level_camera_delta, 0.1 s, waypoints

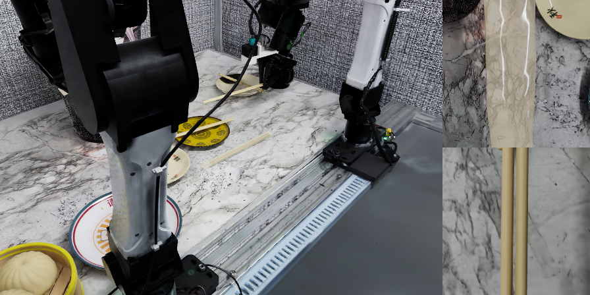R 118 426 926, -35 91 -22, -56 -2 83, 9. L -250 264 566, -9 90 42, 68 36 -63, 14. Camera 516, 0 57 82, 100 0 0

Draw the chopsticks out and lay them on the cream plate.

R509503526497507499491 L446400527510494533493
